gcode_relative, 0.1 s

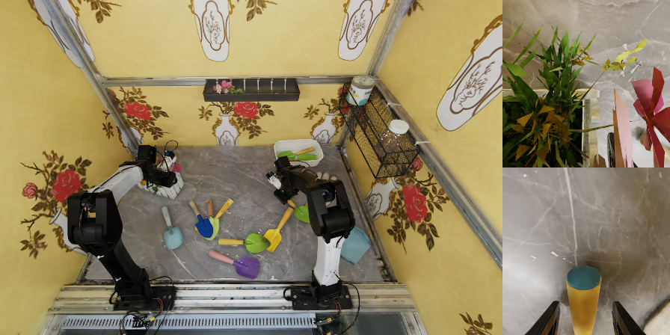R 398 -224 27, 23 -6 -97, 64 -74 20, 52. L 446 294 99, 45 -16 -88, -33 -95 1, 35. Camera -126 -79 862, 64 1 -77, 0 -100 -2

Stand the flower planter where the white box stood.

T1 G91 G1 X-0.5 Y-0.2 Z-3.5 A0.0 B0.2 C0.1 S52.7
T2 G91 G1 X0.3 Y0.6 Z-1.2 A0.0 B0.0 C0.0 S36.1
